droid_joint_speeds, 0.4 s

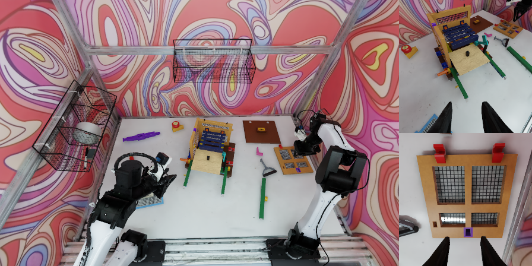R joints -19 119 99 -65 -2 -22, 397 -442 89, 10 0 -100, 4 -100 0, 38. L joints -18 39 45 -40 21 13, 215 171 258, 64 -57 -52, -66 -75 1, 34. Camera -119 63 905, 63 -1 -77, -2 -100 -1

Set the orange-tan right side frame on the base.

[0.00, 0.04, 0.06, -0.05, 0.02, -0.02, 0.60, 0.00, 0.00, 0.00, 0.00, 0.00, 0.00, 0.63]
